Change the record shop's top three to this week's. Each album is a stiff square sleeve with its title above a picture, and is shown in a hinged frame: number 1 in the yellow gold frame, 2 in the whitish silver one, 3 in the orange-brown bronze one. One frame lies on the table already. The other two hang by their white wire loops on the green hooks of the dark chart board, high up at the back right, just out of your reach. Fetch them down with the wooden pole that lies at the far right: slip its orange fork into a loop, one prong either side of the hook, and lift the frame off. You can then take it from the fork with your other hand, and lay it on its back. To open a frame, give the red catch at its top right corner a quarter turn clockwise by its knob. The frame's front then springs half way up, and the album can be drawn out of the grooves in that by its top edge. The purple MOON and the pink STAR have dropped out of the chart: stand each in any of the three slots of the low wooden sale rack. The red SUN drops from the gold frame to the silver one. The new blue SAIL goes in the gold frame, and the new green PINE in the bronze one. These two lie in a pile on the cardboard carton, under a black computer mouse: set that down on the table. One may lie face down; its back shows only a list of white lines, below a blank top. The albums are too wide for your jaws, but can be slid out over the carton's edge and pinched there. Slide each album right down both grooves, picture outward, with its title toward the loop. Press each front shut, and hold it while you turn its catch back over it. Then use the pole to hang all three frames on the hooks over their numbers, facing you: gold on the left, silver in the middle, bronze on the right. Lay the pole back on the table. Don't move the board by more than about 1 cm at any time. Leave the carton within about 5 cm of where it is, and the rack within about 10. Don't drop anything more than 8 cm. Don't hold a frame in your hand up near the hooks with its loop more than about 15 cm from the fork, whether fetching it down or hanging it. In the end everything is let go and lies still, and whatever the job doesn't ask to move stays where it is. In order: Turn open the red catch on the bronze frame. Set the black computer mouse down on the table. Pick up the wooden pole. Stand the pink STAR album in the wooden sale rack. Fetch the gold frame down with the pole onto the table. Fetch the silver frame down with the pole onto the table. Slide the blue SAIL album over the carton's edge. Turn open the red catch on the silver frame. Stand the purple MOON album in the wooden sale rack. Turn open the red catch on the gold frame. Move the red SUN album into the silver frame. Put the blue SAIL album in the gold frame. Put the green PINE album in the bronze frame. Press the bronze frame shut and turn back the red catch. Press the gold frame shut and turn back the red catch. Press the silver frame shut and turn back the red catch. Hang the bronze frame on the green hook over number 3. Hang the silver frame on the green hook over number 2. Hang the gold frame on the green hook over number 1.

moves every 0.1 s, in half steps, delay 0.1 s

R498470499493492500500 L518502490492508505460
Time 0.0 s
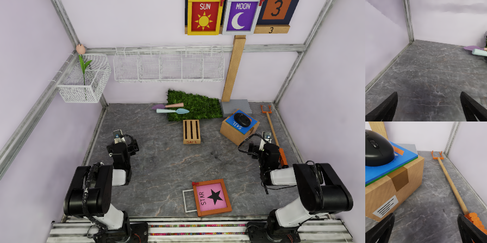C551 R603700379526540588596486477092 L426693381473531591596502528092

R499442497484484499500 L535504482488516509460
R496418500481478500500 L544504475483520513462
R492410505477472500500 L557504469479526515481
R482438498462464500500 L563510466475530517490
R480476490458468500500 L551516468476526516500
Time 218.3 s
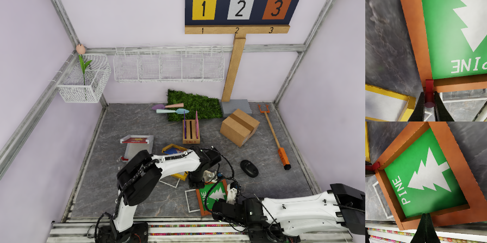C551 R539712306473589537588539472000 L516712330498600499503499400012

R511520486491500495500 L507498504502482497490
R511518486491500495500 L509500505502488497490
R511518486491500495500 L509498505502492497490
R511518486491500495500 L507498504502496497490
R511518486491500495500 L507500504
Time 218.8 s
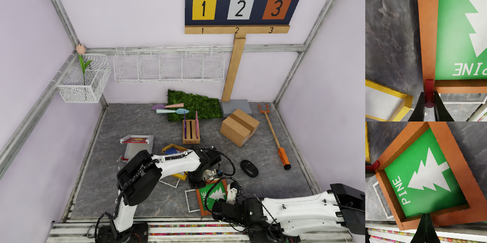C551 R539712306473589537587539471000 L516712330499600499513499401012

R511518486491498495500 L507500504
R511518486491498495500 L507498504
R511518486490498494500 L507500504
R511520486490500494500 L507500504
R511520486491500495500 L507500504
R509518485491498495500 L507500504
R513488482490500496500 L507498504502500497520
R516458477491500495500 L507498504502500497520
R515456479491500495500 L505498503501500498516
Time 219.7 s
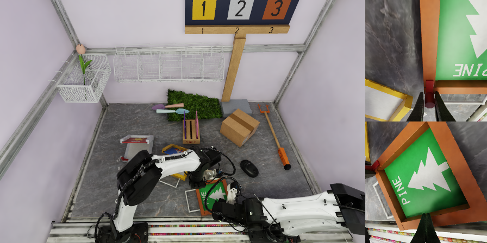C551 R539712306473589537587539471000 L516712330499600499514499401015

R515434476494500499500 L491498495
R516422474 L486498492496500507500
R513428475 L486498492496500507500
R518422483 L486470492497500505500
R526420488498504499500 L489442495
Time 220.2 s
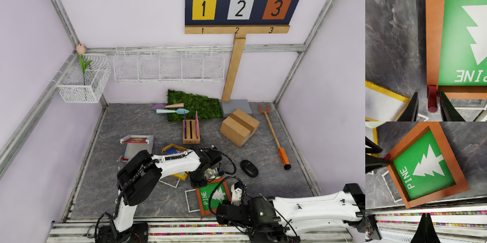C551 R541701300474591533589536472000 L518712331502600501514501401030

R524414515498500503500 L484416499499504502500
R519416538497496508500 L476396501500508500500
R512438564496490510500 L458400500500514500500
R500456568496482510500 L443410500500518500500
R486464564495474511500 L439426500499520502500
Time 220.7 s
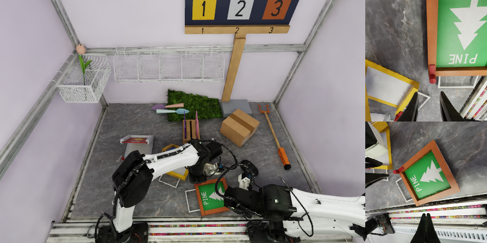C551 R546689308473591532587538467000 L515699332501600501511501401030

R464462565498468518500 L430444503499526502500
R450460573500466523500 L425454508499530502500
R444460576501466524500 L419460509500532500500
R437458579502468527500 L414472510499536502500
R432458580504468528500 L413482515497540501500
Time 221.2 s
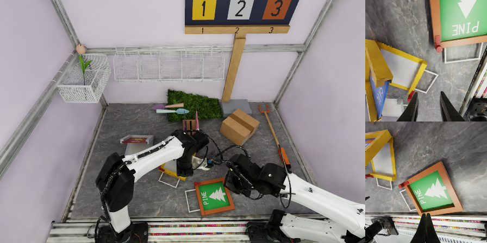C551 R545688323469592524588537470000 L502691335500600501498501400030

R432458583505470529500 L416488518497542501500
R431460584508472529500 L421494522498542499500
R428462585508474529500 L425498522498544499500
R428462585508476529500 L429502524499544497500
R426466586508478529500 L434508530499544497500
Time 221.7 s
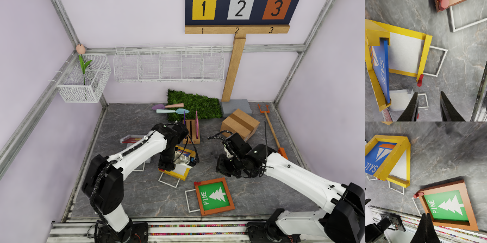C551 R537688338459590516587543478000 L485690342498600499479499402030

R426468586508480529500 L440512536500542496500
R425470583506480528500 L445514539501542494500
R423474582506480528500 L467512527501532494500
R423478579508482526500 L488510509500524496500
R430480567507484523500 L504506498498516496500
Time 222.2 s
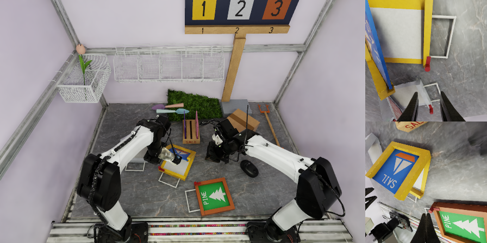C551 R527689353450586509585551484000 L472692349498600501462500407030

R436486557508486521500 L507506493498512496500
R446488549506490520500 L507506493498508496500
R452488543507492519500 L507504493498506496500
R458486537508492517500 L505504491
R464484532509494515500 L503500495
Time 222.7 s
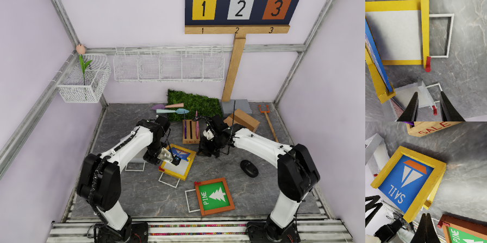C551 R519693360446584505583555488000 L472693349499600501458500409030

R467484527509494515500 L502500497
R468486525510496514500
R469486523509496512500
R470488522509496512500
R472490523507496511500
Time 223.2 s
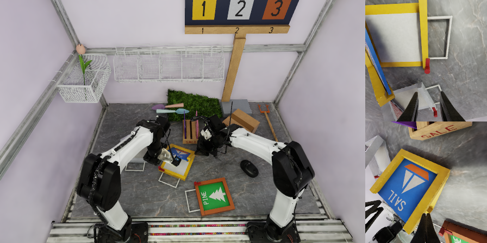C551 R516696363444583505582556489000 L473693349500600500457500410030

R473488521507496511500
R475484517507496511500
R476478516509496512500
R476474516509496512500
R477474514507496511500
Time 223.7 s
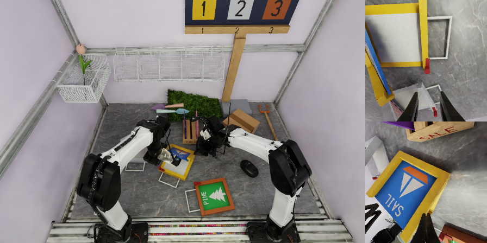C551 R516698364444583505582556489000 L473693349500600500456499410030

R479476511507496511500
R479476511507496511500
R481478512505498510500
R485480509505498508500
R490486505
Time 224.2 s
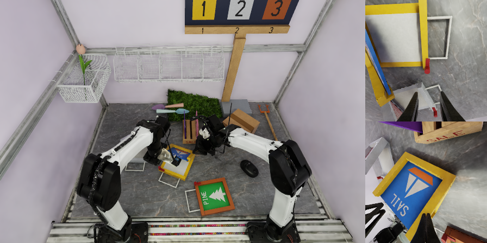C551 R514696365441580506580560491000 L473693349500600500456499410030

R497496501
hold
hold
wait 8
R495516490
R488530481499502497500
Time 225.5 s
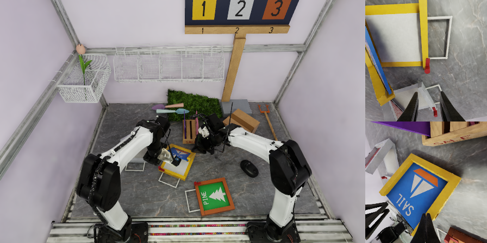C551 R513695366439579507579561492000 L473693349500600500456500410030

R485538472
R485534474
R488530481500506500500
R490528482502508501500
R492530483503508499500
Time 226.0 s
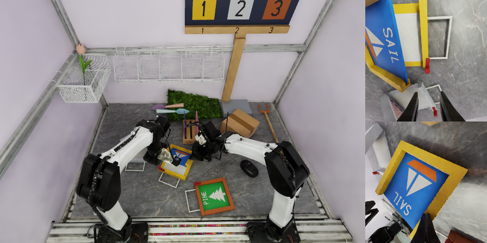C551 R510702359440580504579560492000 L473693349500600500456500410030

R493532484503506499500
R497518493503506499500
R498518499503506499500
R498520499503506499500
R499526497503506499500
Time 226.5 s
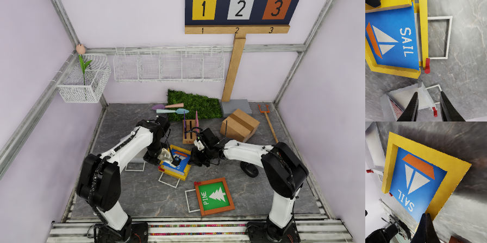C551 R508707355439579505579561492000 L473693349500600500456500410030

R501522498501506498500
R502522501501506498500
R502524501499506497500
R503528499499506497500
R503532499500504496500
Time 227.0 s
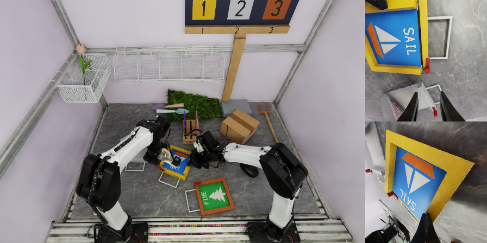C551 R507709354438579506578562493000 L473693349500600500456500410030

R503534499499504494500
R504530500499504494500
R506522501498506496500
R508518503499506497500
R508516503498506496500
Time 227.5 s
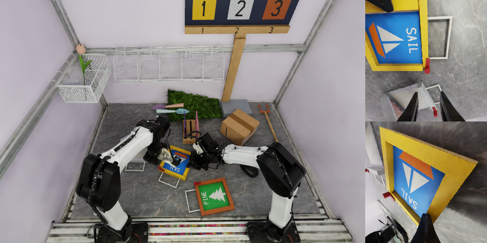C551 R507712354438578506578562493000 L473693349500600500456500410030

R508516503499504494500
R507514504499504494500
R508514503498504496500
R505510503
R506510501
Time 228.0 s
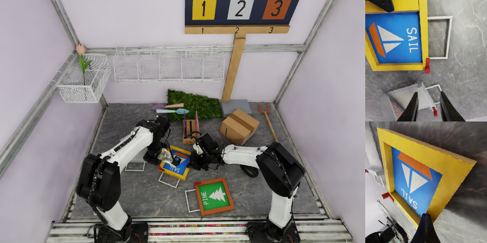C551 R507713354438579506578562492000 L473693349500600500456500410030

R506510501
R506510501
R506510501
R506510499
R506508499
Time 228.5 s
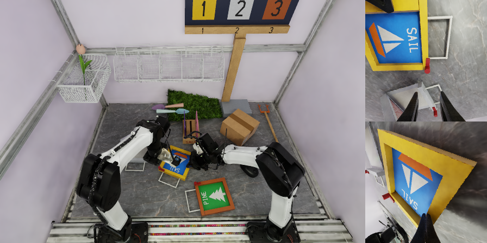C551 R506713354438578506578562492000 L473693349500600500456500410030

R506508499
R506508499
R506508499
R506508499 L500524500
R506508499 L500550500
R504508498 L499566502500502500500
R504508498 L503562511
R504508498 L506546518
R506508499 L506544518504504498500
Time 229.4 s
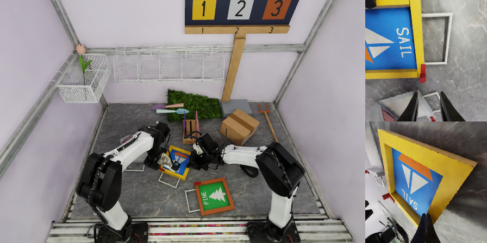C551 R506713354438578506578562492000 L472701347499600499456499410030

R506508499 L503542514
R506508499 L501542510
R505508496 L501536510
R505508496 L500534507
R505508496 L501532506
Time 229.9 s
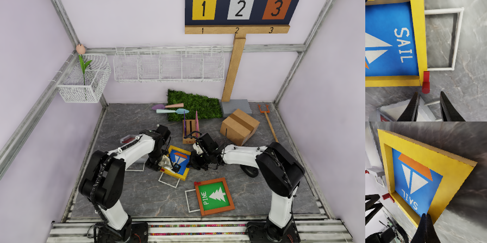C551 R506713354438578506578562492000 L473707348500600501455501411030

R506508499 L500532504
R506508499 L500532504
R506508499 L498530503
R504508498 L498524503
R504508498 L499518502
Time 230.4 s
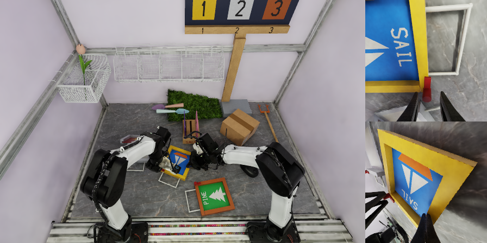C551 R506713354438578506578562492000 L473710349500600502455502411030

R504508498 L499516502
R506508499 L497514501
R506508499 L497516501
R506508499 L498512499
R504508498 L498508499
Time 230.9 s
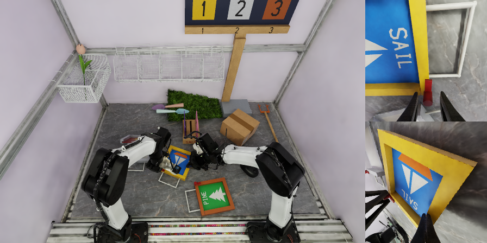C551 R506713354438578506578562492000 L473712349500600501454501411030

R505508496
R505508496
R506508499
R506508499
R504508498
R505508496
R504508498 L500500500500500500469
R506508499 L500500500500500500469
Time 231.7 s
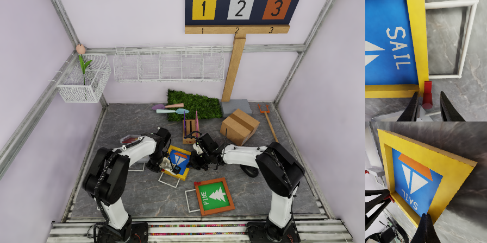C551 R506713354438578506578562492000 L473712349500600501454501411021

R507508497 L498500499499500502488
R507508497 L500500500500500500488
R505508496 L500500500500500500488
R507508497 L500500500498472499490
R507508497 L500500500498444499490
R507508497 L500500500498416499490
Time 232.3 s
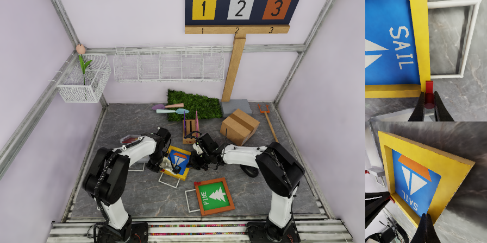C551 R506713354438578506578562492000 L473712349500600501455501410012

R505508496 L500500500498400499490
R506508494 L501500498499390497490
R508508495 L500500500499384497490
R508508495 L500500500499382497490
R508508495 L500500500499382497490
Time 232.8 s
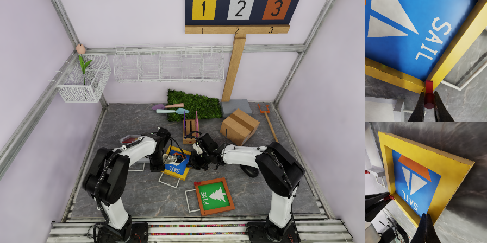C551 R506713354438578507578563492000 L473712349501600500515500401012

R506508494 L500500500499380497490
R508508495 L500500500499380497490
R508508495 L500500500499380497490
R508508495 L500500500499380497490
R506508494 L500500500498412499490
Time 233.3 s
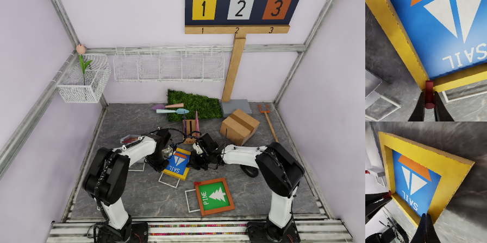C551 R506713354438578507578563492000 L473712350502600500575499434012

R505508496 L500500500498444499490
R507506497 L500500500500470500490
R506506499 L500500500500482500490
R506506499 L500500500500488500490
R504506498 L500500500500492500490
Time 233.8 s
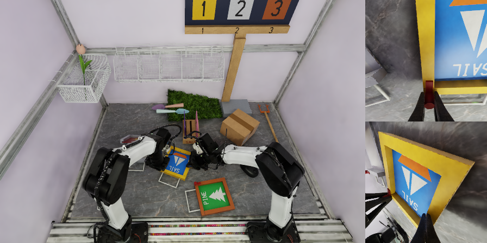C551 R506713354438578507578563492000 L473712350502600501590499457012

R504506498
R504506498
R504506498
R504506498
R506506499
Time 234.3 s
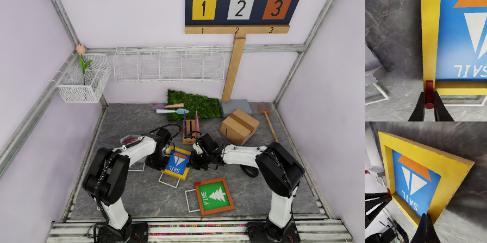C551 R506713354438578507578563492000 L473712350502600501592498461012

R506506499
R504506498
R509476496 L500498500500502500520
R514446497 L500498500500502500520
R515442495 L500498500500502500517
R520414494
R521388497503498507500
R509378505509496512500
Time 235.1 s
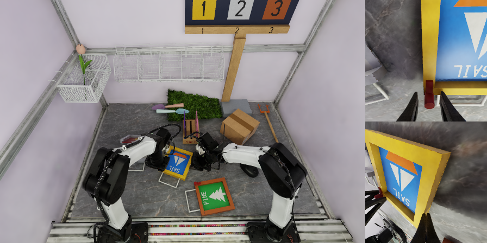C551 R512713352446584503583554487000 L473712350502600501592498461031

R495352516517492522500 L499462502
R489342517520490524500 L499426502
R476348520526484526500 L490402505503508499500
R461356525534478526500 L480392509506512499500
R438376535544470525500 L458408502503524499500
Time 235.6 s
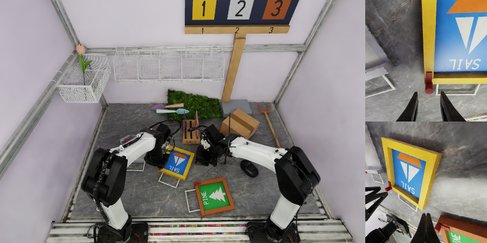C551 R517701352449586504585551487000 L473706351501600499592498460031

R423390541549466523500 L444428499502532501500
R407400548554460524500 L433450498499544502500
R398412550556458523500 L429462501502552501500
R398420554558458524500 L431466509504558500500
R398416559560458525500 L432468514506562499500
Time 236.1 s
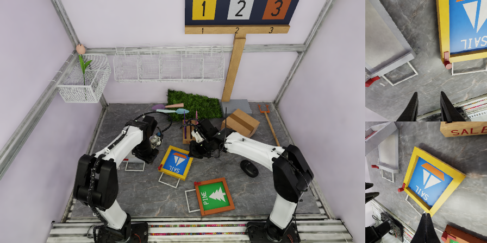C551 R507694359447584512585551514000 L460695352501600498582498443031

R392410565563458527500 L437470518506564499500
R388406567565458528500 L440470521508564498500
R389408565565456528500 L441474522508566498500
R389408565565456528500 L443480524506566499500
R389410565565456528500 L445482527506566499500
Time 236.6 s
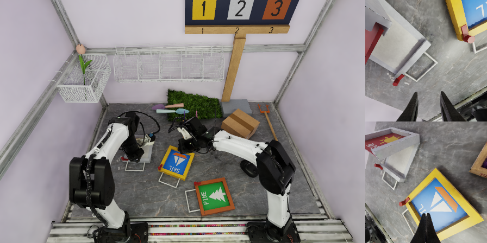C551 R495695368445580521579543544000 L446693354500600498559498419031

R387410564565456528500 L447488528503564499500
R387410564564454530500 L450496528503564499500
R387410564564454530500 L453498527503564499500
R388410563562454529500 L453498530503564499500
R389410561562454529500 L456498534503564499500
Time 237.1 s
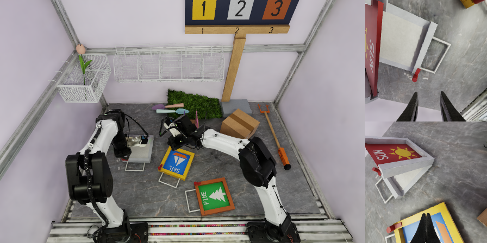C551 R481698380439574528567528569000 L434693358499600498528498404031

R391412557562456529500 L456500536504562498500
R392414553562454529500 L457502535503562499500
R396418546556456528500 L473498525504546498500
R402420540550460529500 L489496517506530499500
R420410523540466530500 L500492512506518499500
